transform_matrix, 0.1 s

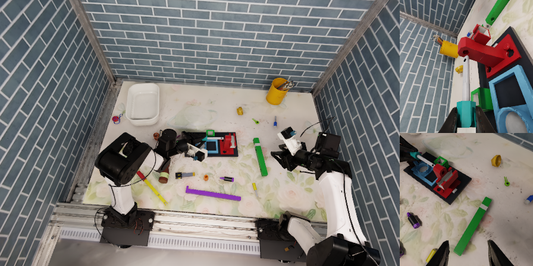R 267 -261 182, 55 50 -67, 67 -74 -1, 45. L 345 36 96, 52 -82 -24, -45 -3 -89, 22. Camera -107 35 911, 51 2 -86, 7 -100 2
right matrix: 0.506 0.668 0.546 0.267 0.444 -0.744 0.499 -0.261 0.739 -0.010 -0.673 0.182; gripper: 0.045
left matrix: -0.724 -0.454 0.520 0.345 -0.571 -0.028 -0.820 0.036 0.387 -0.891 -0.239 0.096; gripper: 0.022

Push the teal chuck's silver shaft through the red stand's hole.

right matrix: 0.507 0.667 0.545 0.267 0.444 -0.745 0.499 -0.261 0.739 -0.011 -0.674 0.182
left matrix: -0.717 -0.469 0.516 0.344 -0.565 -0.043 -0.824 0.032 0.408 -0.882 -0.234 0.095; gripper: 0.011
